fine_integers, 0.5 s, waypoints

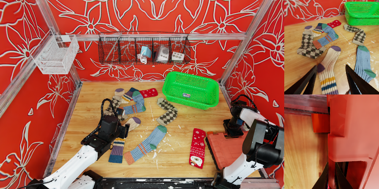R 272 -441 40, -1 -13 -99, -100 -9 2, 12. L 288 180 137, 76 -27 -59, -34 -94 0, 70. Camera -133 65 875, 65 1 -76, 0 -100 -1
27194,-44060,4000,22387,-20496,1233,1211,28769,17954,13682,26344,-4570,13341,7033

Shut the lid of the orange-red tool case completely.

27426,-44239,4167,22390,-20532,1411,2796,28769,17949,13685,26357,-4574,13321,7048
